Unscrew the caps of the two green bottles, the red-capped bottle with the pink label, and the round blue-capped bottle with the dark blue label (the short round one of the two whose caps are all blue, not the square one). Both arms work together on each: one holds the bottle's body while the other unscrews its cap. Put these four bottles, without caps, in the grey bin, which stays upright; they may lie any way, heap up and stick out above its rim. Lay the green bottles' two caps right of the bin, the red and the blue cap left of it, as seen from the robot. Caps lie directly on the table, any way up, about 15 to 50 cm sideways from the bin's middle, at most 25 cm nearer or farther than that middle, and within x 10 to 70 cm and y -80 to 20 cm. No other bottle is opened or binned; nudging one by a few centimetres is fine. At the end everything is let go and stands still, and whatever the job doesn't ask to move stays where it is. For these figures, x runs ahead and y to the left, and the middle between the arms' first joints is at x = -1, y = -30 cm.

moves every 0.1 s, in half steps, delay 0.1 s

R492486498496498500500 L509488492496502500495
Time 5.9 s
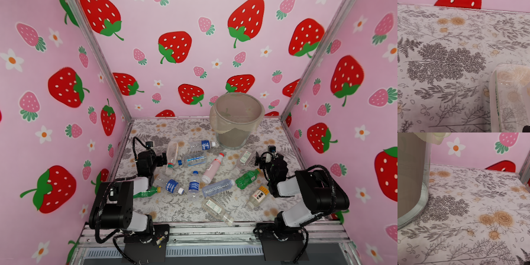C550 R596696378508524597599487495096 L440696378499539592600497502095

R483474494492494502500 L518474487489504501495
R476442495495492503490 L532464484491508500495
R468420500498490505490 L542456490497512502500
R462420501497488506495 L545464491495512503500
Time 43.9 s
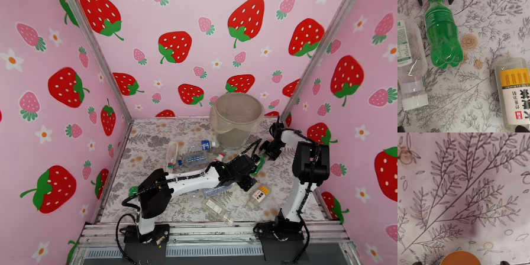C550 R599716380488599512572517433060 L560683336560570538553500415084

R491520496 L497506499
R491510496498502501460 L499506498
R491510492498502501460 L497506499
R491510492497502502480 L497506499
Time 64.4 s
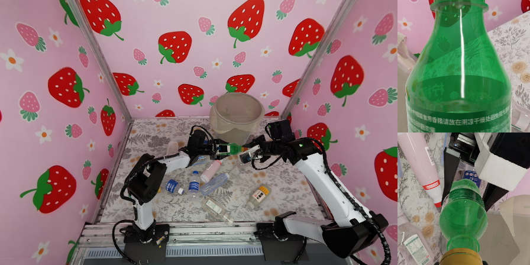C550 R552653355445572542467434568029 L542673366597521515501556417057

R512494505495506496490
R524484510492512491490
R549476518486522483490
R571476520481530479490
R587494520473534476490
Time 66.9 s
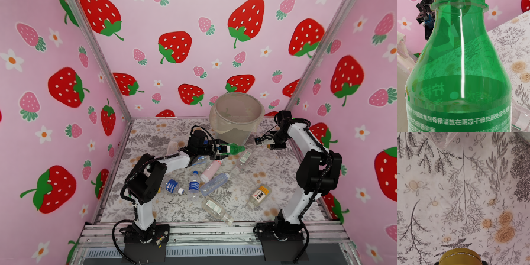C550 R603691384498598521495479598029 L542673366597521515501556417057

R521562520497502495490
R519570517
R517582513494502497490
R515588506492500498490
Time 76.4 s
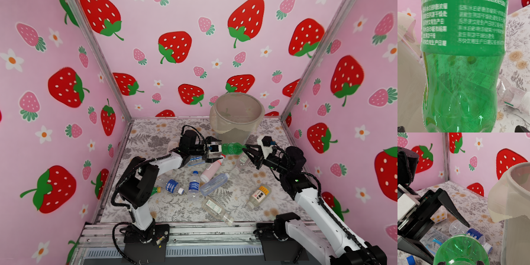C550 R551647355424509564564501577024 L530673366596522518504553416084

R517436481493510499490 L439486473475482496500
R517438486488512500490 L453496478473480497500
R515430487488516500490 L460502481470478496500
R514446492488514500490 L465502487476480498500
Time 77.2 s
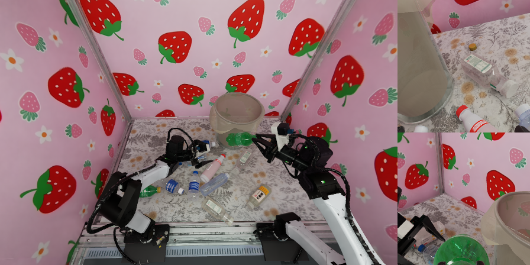C550 R554620349429508570570501572024 L516671360592524530521535409084

R516456523482522501490 L463498491479476496500
R516460537478526501490 L459502493476474495500
R516442548478528501490 L455504489472472495500
R516458537484524500490 L463502491479476496500
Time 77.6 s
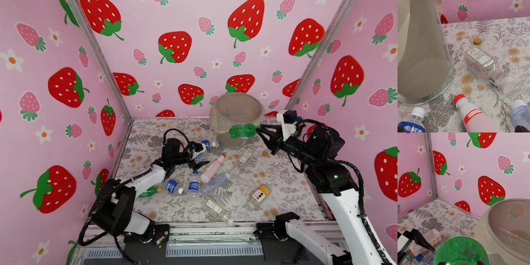C550 R555608351434511575575505566024 L511672359589526537531525408084

R519476549482528501490 L456502488475472493500
R519492565478530498490 L448506486470466492500
R514490557484526500490 L452506488474470494500
R515496567484526500490 L449504487470468492500
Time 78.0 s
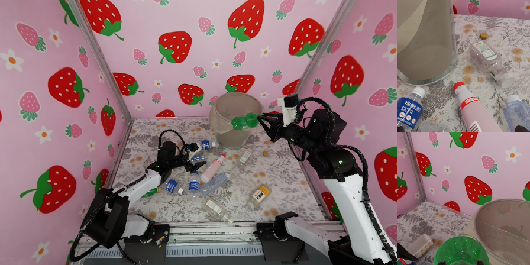C550 R556602360442516580582508557024 L505672357585528545543514411084

R515514574481528499490 L444508486467464491500
R516504585484530500490 L433516478462458489500
R515506592486532499490 L429514476459456489500
R515514592484532500490 L428514474458454487500
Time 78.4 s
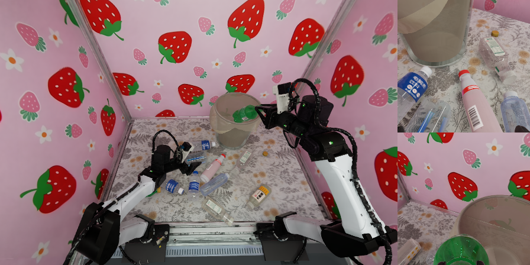C550 R558603372452524585588512546024 L497672355578531554557499418084

R517518591484534500490 L428518474455454486500
R518522589486534499490 L426524471455454486500
R520524588486534499490 L426526471455454486500
R520528588487534501490 L426528466455454486500
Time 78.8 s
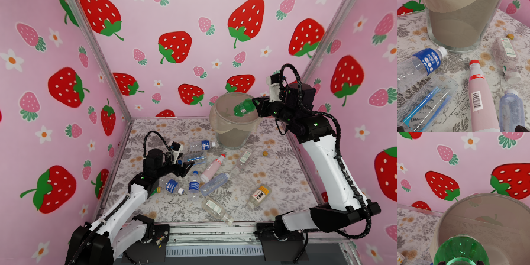C550 R559606386464531588593514533024 L487671352568536564572481434084

R521532587487536501490 L427528465455454486500
R522538584488536500490 L428528462455454486500
R522540584488536500490 L430530462455454486500
R520544580488534500490 L432526461455454486500
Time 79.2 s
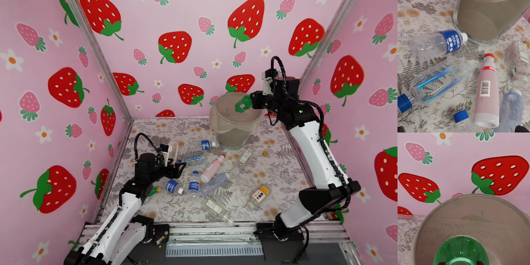C550 R561612400478537590597515518024 L476672348556543570582465456084

R519546579490534499490 L433520462456454488500
R517556575488532500490 L435512463458452487500
R515560572487530498490 L436506465461452488500
R512566567487526498490 L438506464463452487500
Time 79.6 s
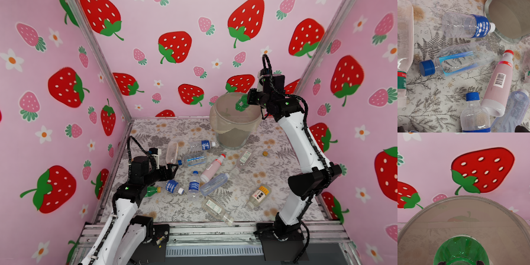C550 R563619412490543590599515504024 L466676344544555571587453483084

R509572561486522496490 L438508464464452488500
R506578552485518494490 L441508465464454488500
R503580549485514494490 L443506464464454488500
R501584543484512493490 L444504465465452487500
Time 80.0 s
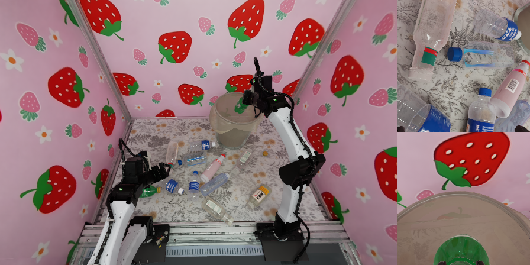C550 R564632422498551586599513494024 L456676339530566569583446516084

R499584542484510493490 L447504463465452487500
R498588538483508494490 L447508463464454488500
R497590536483506494490 L449510462464454488500
R497592531482506492490 L449508462464454488500
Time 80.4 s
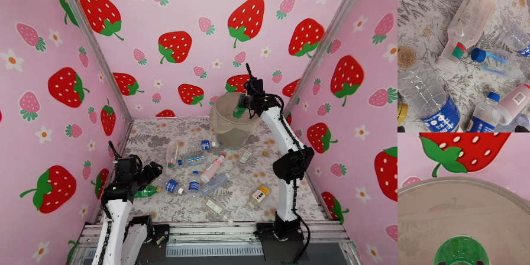C550 R563644427501557582599510492024 L449677336520574565574445539084

R499594531482506492490 L452508460464454488500
R500596528482506492490 L457506465469456490500
R502598524482506492490 L464506465472462491500
R501598522482506492490 L467506466474464491500
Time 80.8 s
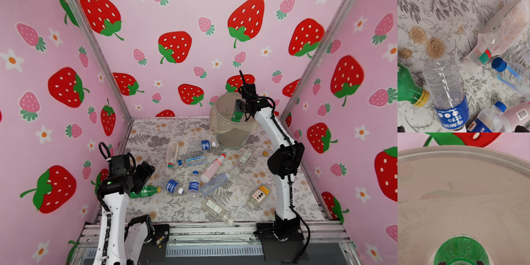C550 R561658431502565576599506492024 L441678333512582556559449562084

R503592521484506493490 L471502468475468493500
R504580519486506492490 L475502473478472494500
R504570516487506493490 L479502475481476495500
R505556513490506494490 L482502476485480497500
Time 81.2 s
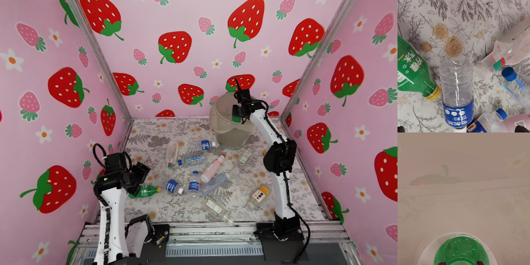C550 R560672434504572570600503491024 L437679330508587548545454576084

R506550510492506493490 L484500477487482498500
R508544507493506495490 L488498479488486500500
R507534505494506494490 L490496483491490500500
R509526504495506496524 L487496482490486499500
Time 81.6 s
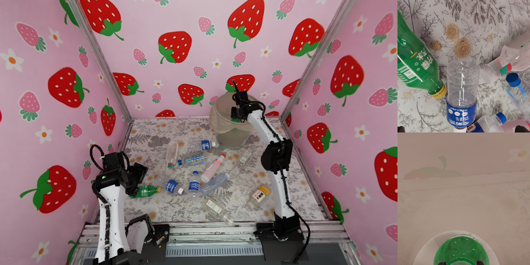C550 R560677434505573568600502491024 L435679329507589545540456580084

R509520504497506495524 L484500479487482498500
R509518504497506495521 L481500479485480497500
R509520504497506495500 L480500477484480495500
R509522504497506495500 L482498476484480495500
